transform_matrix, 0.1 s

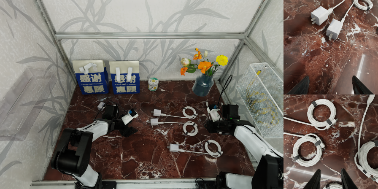R 305 -308 86, 48 14 -87, 19 -98 -5, 35. L 316 132 59, 28 -69 -66, -87 -47 12, 72. Camera -111 84 875, 63 -1 -77, 0 -100 1
right matrix: 0.856 0.188 0.482 0.305 0.138 -0.981 0.139 -0.308 0.499 -0.053 -0.865 0.086; gripper: 0.035
left matrix: 0.395 -0.874 0.281 0.316 -0.546 -0.470 -0.693 0.132 0.738 0.120 -0.664 0.059; gripper: 0.072

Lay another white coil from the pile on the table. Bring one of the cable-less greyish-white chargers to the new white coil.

right matrix: 0.882 -0.295 0.367 0.344 -0.284 -0.955 -0.083 -0.367 0.375 -0.031 -0.927 0.089; gripper: 0.036
left matrix: 0.402 -0.776 0.486 0.362 -0.474 -0.630 -0.614 0.198 0.783 0.017 -0.622 0.077
